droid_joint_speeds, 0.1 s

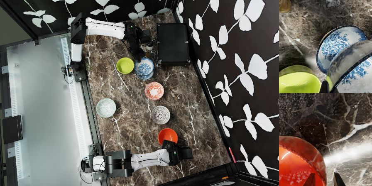R joints -8 117 86 -56 -12 20, 395 -333 54, 9 18 -98, -49 -85 -20, 23. L joints -10 109 89 -61 15 -31, 382 195 116, 10 -29 -95, 33 -89 31, 5. Camera 251 -294 1132, 8 27 -96, 96 -27 0

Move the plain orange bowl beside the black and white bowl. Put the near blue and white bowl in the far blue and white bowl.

[-0.01, -0.02, 0.04, -0.05, 0.00, -0.01, 0.74, 0.00, 0.24, -0.17, 0.30, 0.05, 0.00, 1.00]
